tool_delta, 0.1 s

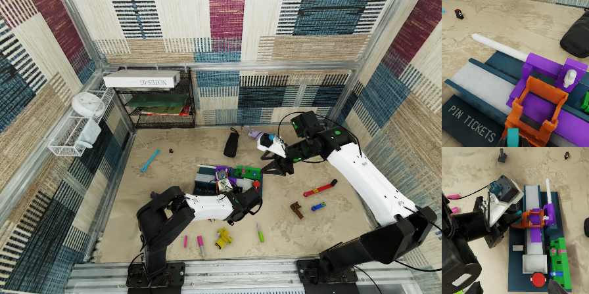R 143 578 393, -73 68 10, 15 2 99, 52. L -7 775 414, -31 49 82, 93 -2 36, 8. Camera 863, -1 78 63, 100 1 0

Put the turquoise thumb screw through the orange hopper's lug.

R500500500500500500501 L495498504501500502495
